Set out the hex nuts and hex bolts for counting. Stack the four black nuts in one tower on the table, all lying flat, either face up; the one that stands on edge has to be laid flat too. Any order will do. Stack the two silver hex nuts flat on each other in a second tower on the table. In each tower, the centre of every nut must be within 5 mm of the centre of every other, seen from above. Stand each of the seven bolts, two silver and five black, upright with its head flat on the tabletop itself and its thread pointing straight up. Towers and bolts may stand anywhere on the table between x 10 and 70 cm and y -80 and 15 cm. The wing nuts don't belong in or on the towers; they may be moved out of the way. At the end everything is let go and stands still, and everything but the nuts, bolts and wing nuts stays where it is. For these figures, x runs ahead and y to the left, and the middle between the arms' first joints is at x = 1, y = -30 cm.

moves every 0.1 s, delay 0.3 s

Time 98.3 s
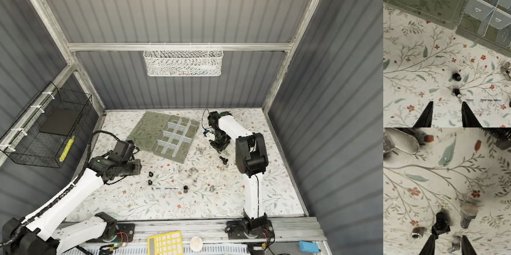C550 R539707375516598493572493569032 L432686342510589545599489500035

R503501480489498498500 L447472533525508511500
R503501482490499498500 L457481526520504509500
R502501484492499499500 L467489518514500505500
R502500488494499499500 L485492513511502502500
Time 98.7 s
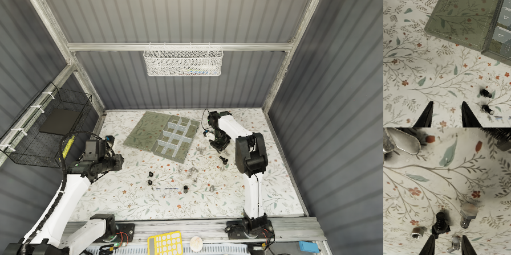C550 R539707375516598492571494570032 L408682350504581559600495501035

R501499492496500499500 L496490512509504501500
R501499495 L502488512509505501500
L503488511509505500500
L503488511509504500500
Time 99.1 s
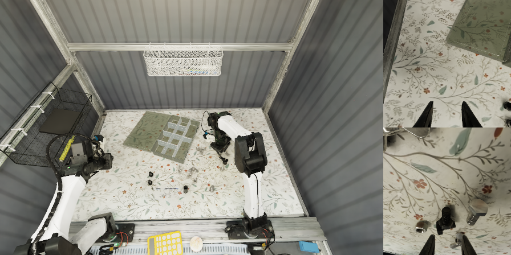C550 R539707371517598486570498571032 L397682353497577564600500505035

L503488510508504500500
L502489509507503500500
L501490506506502500500
L500492504504501500500
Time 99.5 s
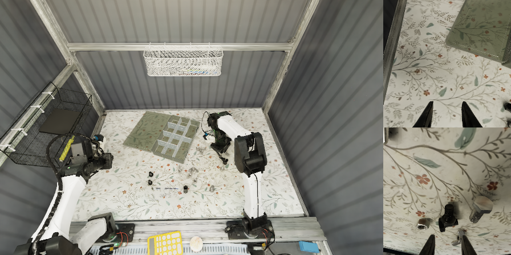C550 R540707370517597484570499571032 L397682354498575566600500503035

L500495502
hold
hold
hold
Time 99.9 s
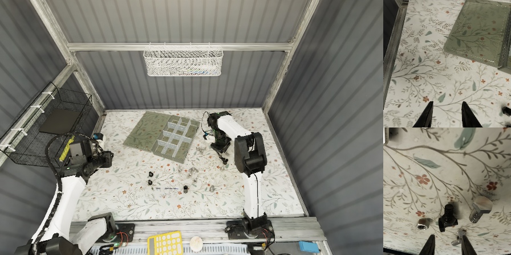C550 R540707370517597484570499571032 L398679356500572570600500501035

R499509504502502501500
R497517508503503501500
R497523507503503501500
R499527502
R500524499500501500500
